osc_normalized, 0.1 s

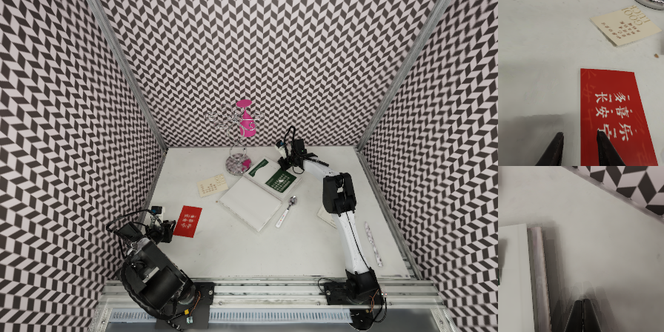R 621 -95 15, 55 44 -71, 63 -78 1, 0. L 250 413 52, 78 -19 -59, -14 -98 12, 32. Camera -108 61 881, 63 1 -78, 0 -100 -1

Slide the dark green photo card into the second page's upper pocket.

[0.000, 0.000, 0.000, 0.001, 0.008, 0.001, 1.00, 0.000, 0.000, 0.000, 0.000, 0.000, 0.000, 0.33]
